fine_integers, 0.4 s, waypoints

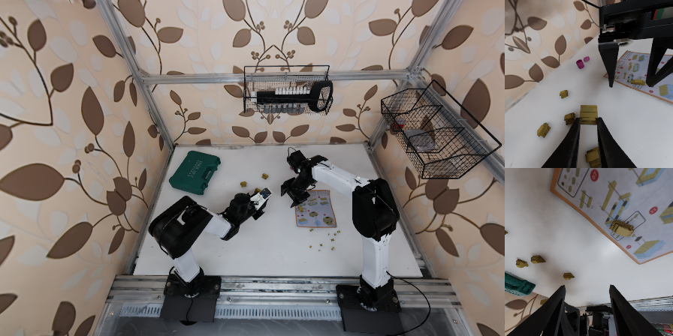R 339 -43 85, -5 33 -94, -78 -60 -17, 60. L 338 60 95, 74 -55 -38, -67 -67 -33, 24. Camera -135 51 881, 63 7 -78, 7 -100 -4
33864,-4284,8473,-25695,12200,2801,6027,33811,6034,9513,21879,-11981,16471,2418

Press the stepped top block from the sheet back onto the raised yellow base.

33941,-8050,6329,-25628,14027,3338,6050,33204,6376,8003,22311,-12169,15785,30
